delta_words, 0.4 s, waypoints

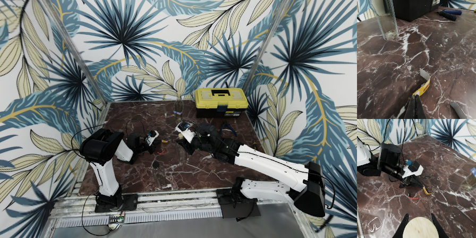R 7 579 339, -72 51 47, 54 0 84, 27. L -123 780 443, 75 38 54, 59 -1 -81, 0. Camera 813, 0 78 63, 100 0 0

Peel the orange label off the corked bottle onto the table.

R down 6 away 2 tipaway 0 close 27 L left 1 up 1 away 1 tipaway 0 close 1
